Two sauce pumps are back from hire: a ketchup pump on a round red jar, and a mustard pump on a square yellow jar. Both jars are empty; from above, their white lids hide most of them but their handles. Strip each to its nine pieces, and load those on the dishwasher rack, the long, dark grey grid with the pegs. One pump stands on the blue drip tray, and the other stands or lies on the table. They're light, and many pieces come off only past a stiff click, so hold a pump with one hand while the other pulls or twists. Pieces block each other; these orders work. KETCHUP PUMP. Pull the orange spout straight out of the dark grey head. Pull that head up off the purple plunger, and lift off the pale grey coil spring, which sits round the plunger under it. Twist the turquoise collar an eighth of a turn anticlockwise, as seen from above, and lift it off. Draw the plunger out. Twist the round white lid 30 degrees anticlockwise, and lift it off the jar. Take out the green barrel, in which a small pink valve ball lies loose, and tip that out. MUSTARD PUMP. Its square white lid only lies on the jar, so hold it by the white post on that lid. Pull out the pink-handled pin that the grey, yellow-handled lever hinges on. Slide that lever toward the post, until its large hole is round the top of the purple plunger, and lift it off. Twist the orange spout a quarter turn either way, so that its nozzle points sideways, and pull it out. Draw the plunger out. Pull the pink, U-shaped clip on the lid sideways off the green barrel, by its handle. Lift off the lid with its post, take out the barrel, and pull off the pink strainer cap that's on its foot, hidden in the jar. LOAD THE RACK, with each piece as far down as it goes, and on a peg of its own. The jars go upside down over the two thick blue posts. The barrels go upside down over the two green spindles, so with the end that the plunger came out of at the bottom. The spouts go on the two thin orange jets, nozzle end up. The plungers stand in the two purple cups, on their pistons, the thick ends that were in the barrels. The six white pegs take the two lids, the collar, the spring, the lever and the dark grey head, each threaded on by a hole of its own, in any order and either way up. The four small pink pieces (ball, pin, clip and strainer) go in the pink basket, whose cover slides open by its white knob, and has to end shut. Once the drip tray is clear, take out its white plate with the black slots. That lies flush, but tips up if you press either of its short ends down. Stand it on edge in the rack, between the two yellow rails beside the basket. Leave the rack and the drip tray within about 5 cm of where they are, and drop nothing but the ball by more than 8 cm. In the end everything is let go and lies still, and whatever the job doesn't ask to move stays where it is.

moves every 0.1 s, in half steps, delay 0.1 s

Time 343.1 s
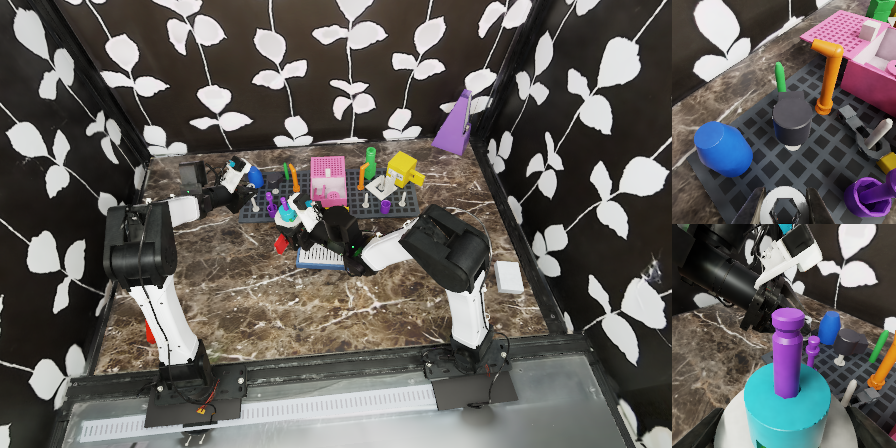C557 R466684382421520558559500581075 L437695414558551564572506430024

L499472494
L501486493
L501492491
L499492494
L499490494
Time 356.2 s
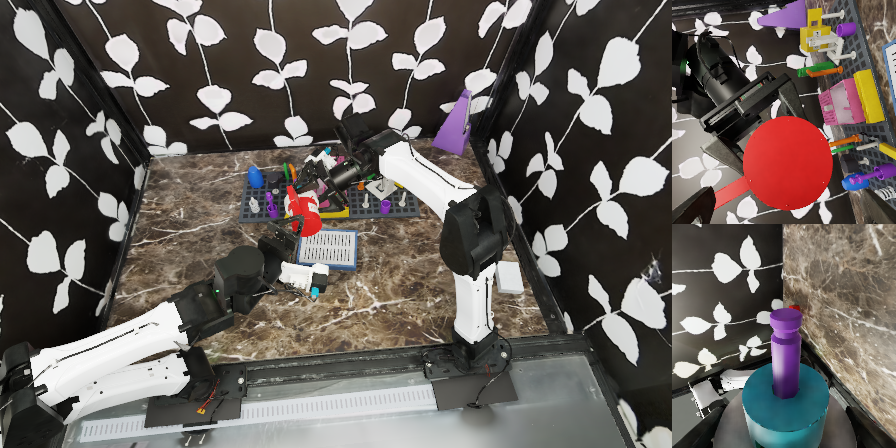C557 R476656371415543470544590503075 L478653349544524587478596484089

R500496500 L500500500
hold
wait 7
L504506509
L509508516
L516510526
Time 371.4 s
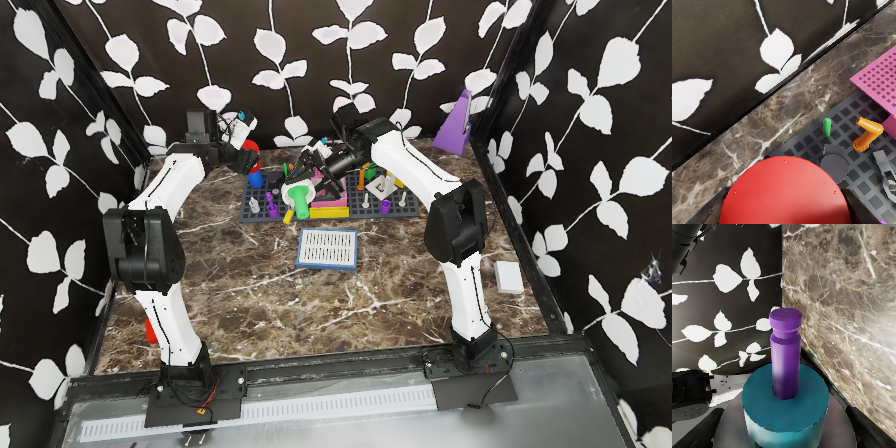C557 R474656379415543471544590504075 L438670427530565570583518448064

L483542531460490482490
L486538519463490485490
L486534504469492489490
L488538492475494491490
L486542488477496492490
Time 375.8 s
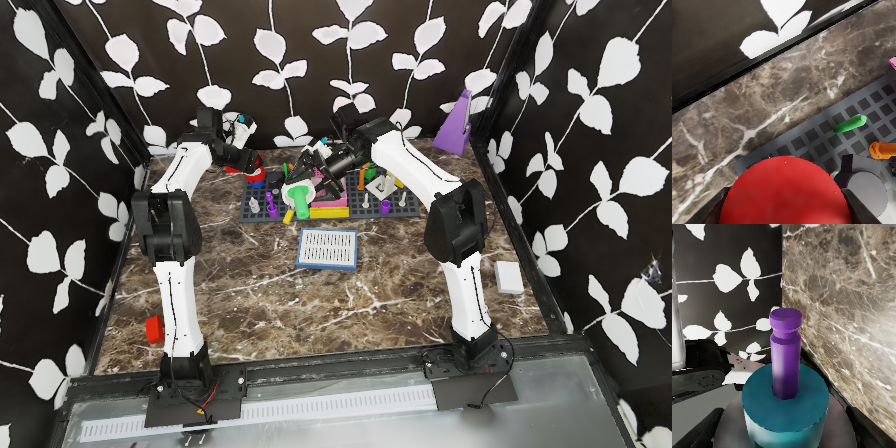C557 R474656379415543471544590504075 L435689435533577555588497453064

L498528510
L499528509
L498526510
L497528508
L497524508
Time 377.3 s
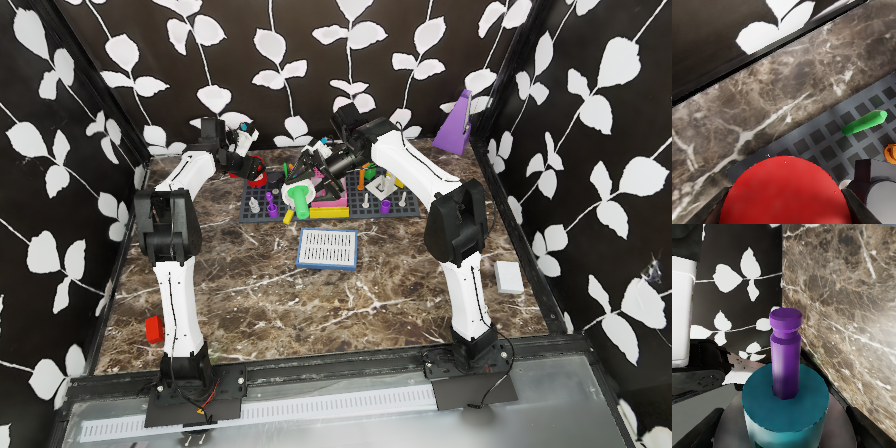C557 R474656379415543471544590504075 L435695436533575557588497452064

L495520504
L496522502
L496522502
L497520499
L499514498
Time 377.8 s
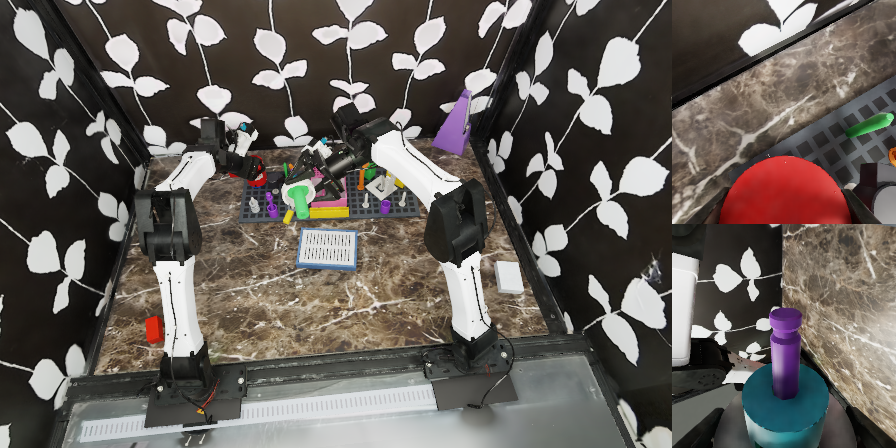C557 R474656379415543471544590504075 L435696437533575558588497452064

hold
hold
hold
R504498500503504503490 L500498500500500500521
R507496501508510503490 L500498500500500500521
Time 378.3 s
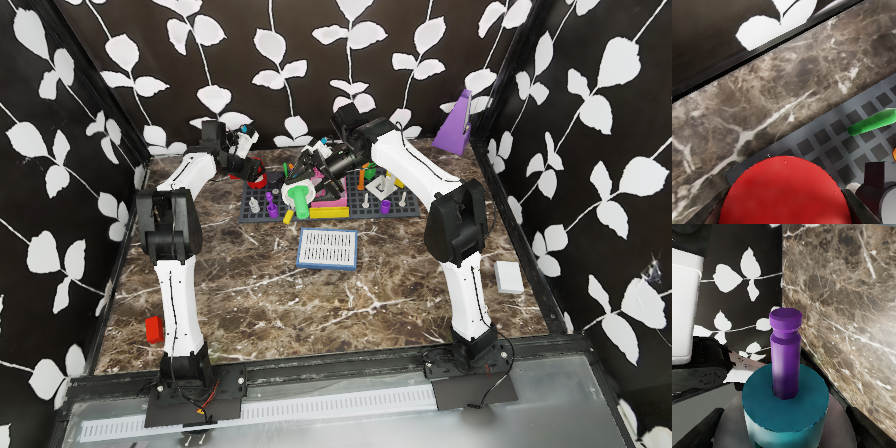C557 R474656379415543471544590504075 L435698436533575557588497452064

R518492505516522506490 L500498500500500500519
R523484512524534509490
R526476524533544512490 L498488496
R522472536539550514490 L497476493
R520472546541552515490 L494450485
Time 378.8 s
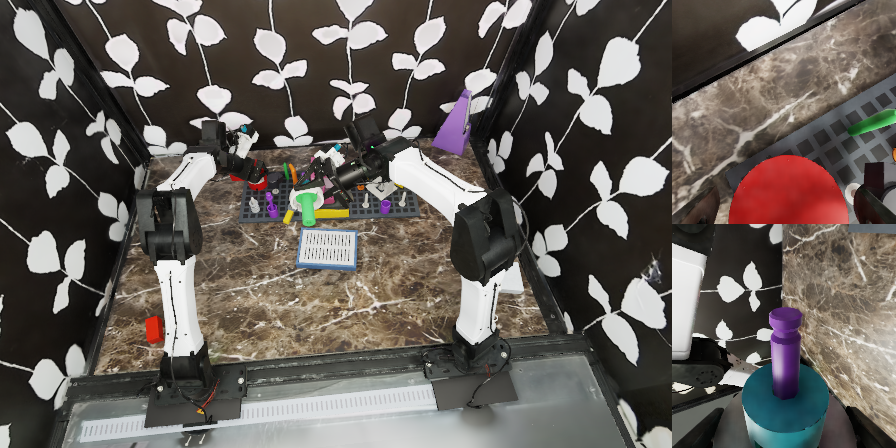C557 R480656375411542484542591505075 L435698437534575557588497452084

R520474550541554515490 L488424477
R520474552541556515490 L486398471
R521470550540558518490 L486372471
R525466548540558518490 L490378476505500502500
R526460545543558519490 L494402476
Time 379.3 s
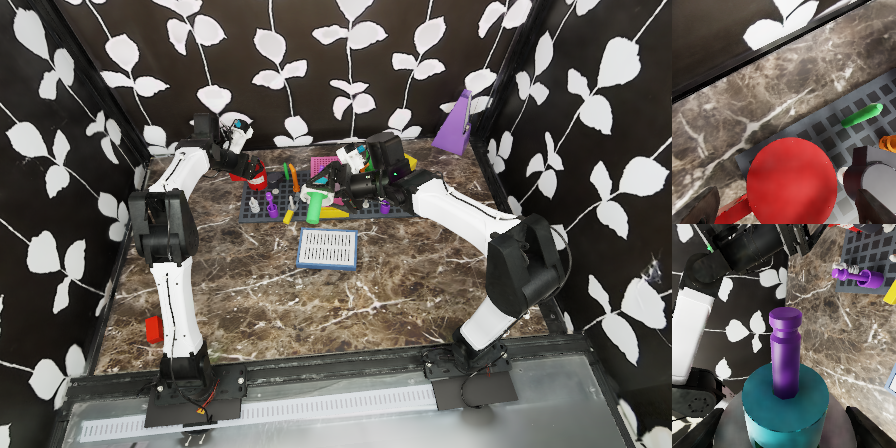C557 R486655378409537517540591511075 L432689434533576556589496454084

R527456543543558519490 L499440478
R532454543544558520490 L499468478
R533454542542560521490 L507470475498500496470
R537452541542560521490 L513466475501498491470
R541450539543560523490 L527458462500494476484
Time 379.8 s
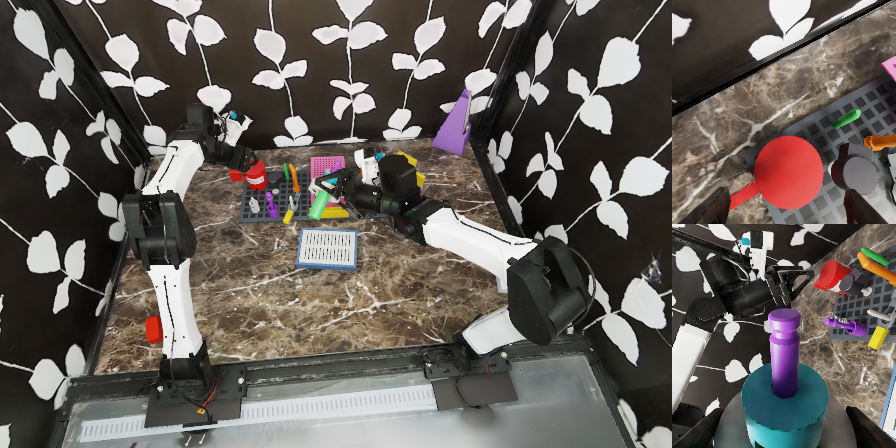C557 R491654380415528544539590518075 L432683433533576556589495454070

R546446537543562523490 L540450457500490465500
R550444535543562525490 L550440454502488454500
R553440532543562525490 L556434458505486450500
R557440530546562526490 L559434459503484446500
R562438528546564526490 L560436461503484446500
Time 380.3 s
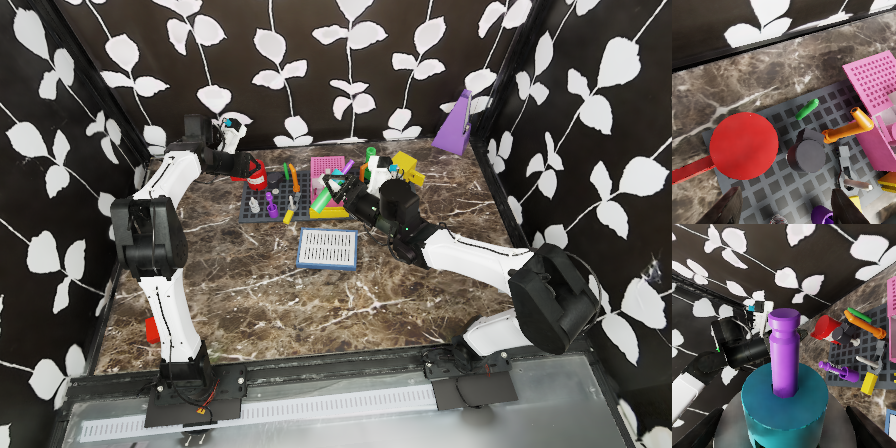C557 R496652382431511571540588525075 L438682423545570555589473462054

R563442525546564526490 L562434462505484446500
R564450522543562525490 L566436461505486446500
R558462519535554520490 L568434462505486446500
R554466514528546519490 L567430463505486446500
R544468507521534517490 L565430463504486444500
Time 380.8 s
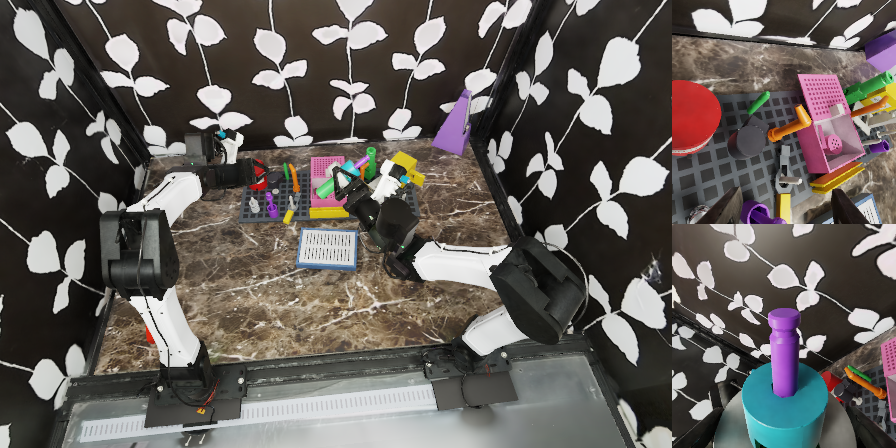C557 R502647385453489587541585533075 L447678414558557559579445475054

R534478503514524513490 L562430462506484443500
R527492502508518509490 L560432463506484443500
R520500500504514509490 L560430461507484445500
R515506500503512507490 L559426464507484445500
R513508501501510506490 L556424463507482445500
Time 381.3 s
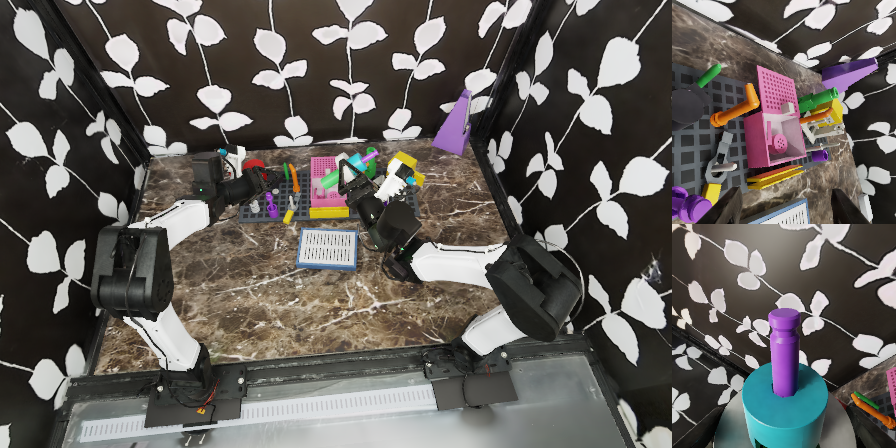C557 R505642386460481590541584536075 L456675405566541563562423485054

R513506501502508504490 L552426464507480445500
R511498500502506506490 L548428464506478443500
R506494499502504506490 L544428466506478443500
R502496499 L542428467506476443500
L540424466506474443500
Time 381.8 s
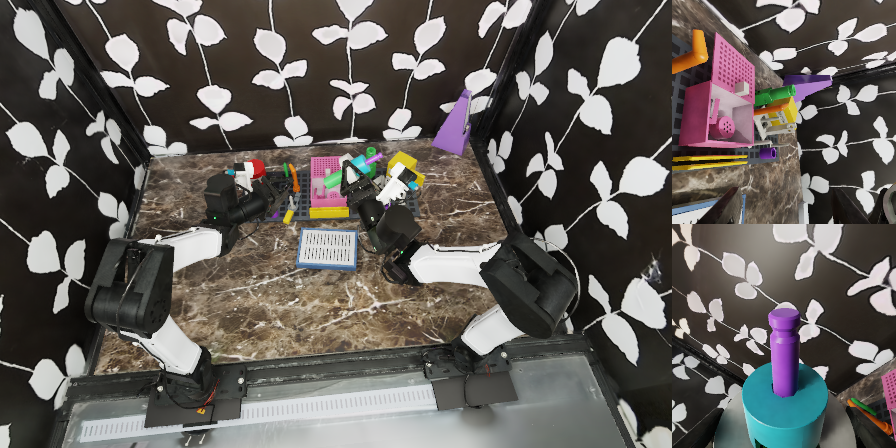C557 R507643386466479592540585534075 L468670395570521568533406495054

L537424464506474443500
L534424463505474441500
L530428463504472439500
L527432462504472439500
L525432461504470437500
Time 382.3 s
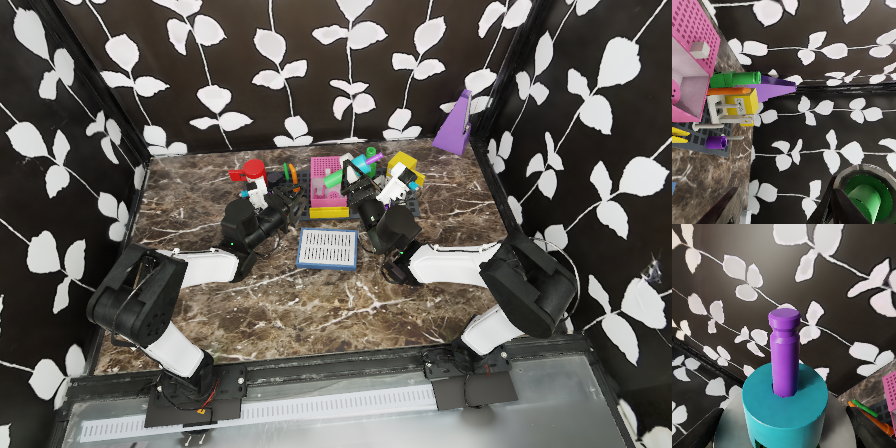C557 R507643386466479592540585534075 L479665386566503575504400501054

L519434463502470438500
L513442468501470443500
L502458480500474454500
L498470486499476461500
L496482486497478467500
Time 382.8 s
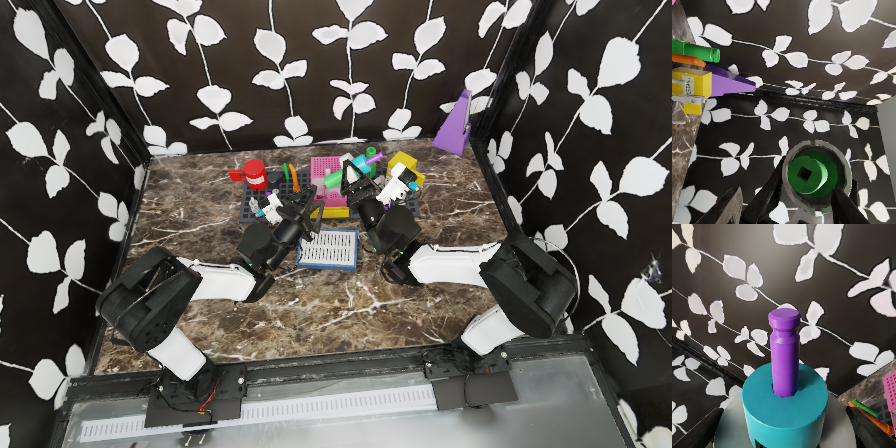C557 R507643386466479592540585534075 L487657378556484581474404500054

L500486485496482471500
L500488485496484476500
L497490488497486477500
L494494492497488484500
L496496491498490486500
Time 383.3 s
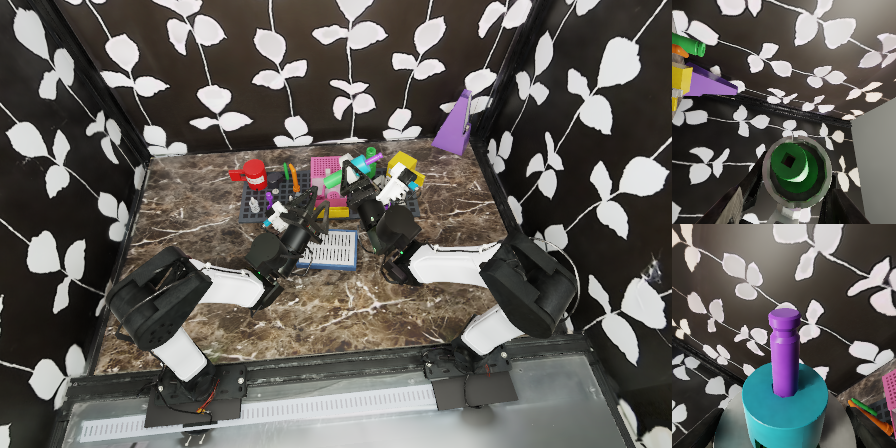C557 R507643386466479592540585534075 L488654376548479585461408499054

L500496489498490486500
L507496486497490484500
L504498489497492488500
L498496494498492490500
L493492499499494494500
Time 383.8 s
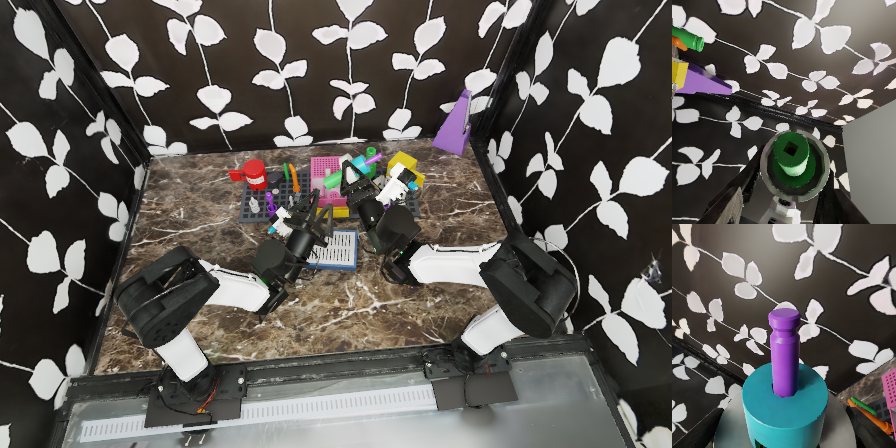C557 R507644386466479592540585534075 L490654374543477587454411499054

L495492498500496496500
L497494499
L497494499
L498494496
L501494497
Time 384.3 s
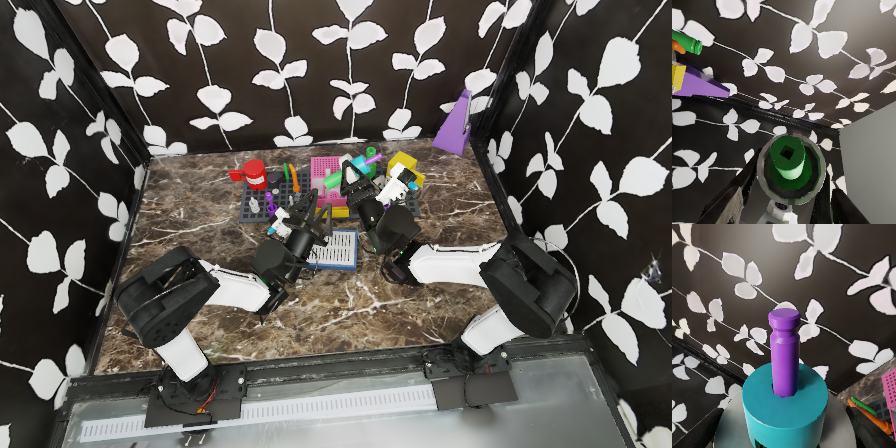C557 R507644386466479592540585534075 L489654374541476588453412498054

L501494497
L499494498
L500494500
L500496500
L500496500
L500496500
L500496500
L500496500
L500496500
L500496500
L500496500
L502496499
L500496500
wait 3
L506494508501500497500
L510492518
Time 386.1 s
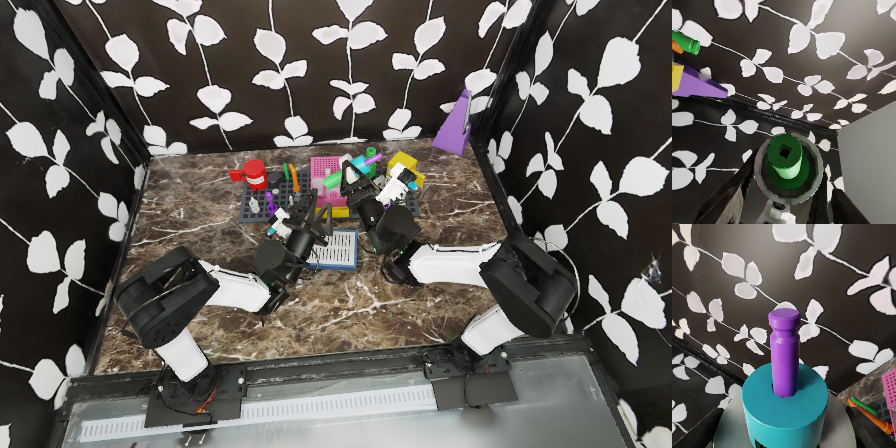C557 R507644386465479592540585534075 L489653374540476588452412498054

L514492529500500496500
L518504536498502496500
L522518536
L517528534494502502500
L513528529493500503500
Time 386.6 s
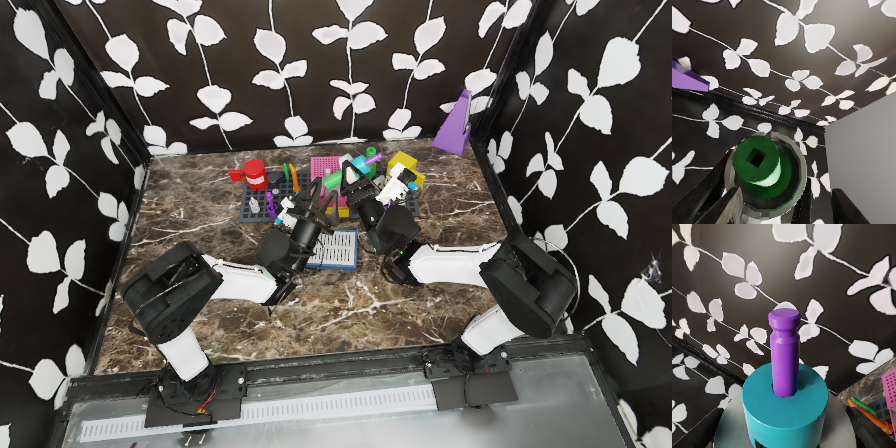C557 R507644386465479592540585534075 L492647378539469587446416495054

L512528528493500505500
L510528528492500506500
L511530530492500508500
L507532527492500508500
L505532526492498508500
